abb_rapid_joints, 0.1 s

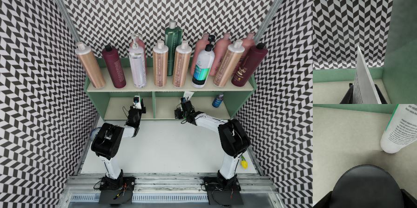R joints 26 108 69 -6 11 12, 460 -113 94, 69 12 -71, 17 -99 0, 85. L joints -17 104 45 61 -12 0, 487 191 202, 100 -8 1, -8 -100 2, 25. Camera -110 65 899, 63 1 -78, 0 -100 -1
T_ROB_R: MoveAbsJ [26.0,108.0,69.1,-6.3,11.2,11.6], vmax, fine, tool0;
T_ROB_R: g_MoveTo 85.0;
T_ROB_L: MoveAbsJ [-17.5,104.1,44.6,61.1,-12.3,-0.3], vmax, fine, tool0;
T_ROB_L: g_MoveTo 25.5;

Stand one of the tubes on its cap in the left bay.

T_ROB_R: MoveAbsJ [27.7,111.5,72.6,-8.7,13.2,12.9], vmax, fine, tool0;
T_ROB_R: g_MoveTo 44.6;
T_ROB_L: MoveAbsJ [-15.7,112.5,54.8,56.3,-10.2,-1.2], vmax, fine, tool0;
T_ROB_L: g_MoveTo 0.0;
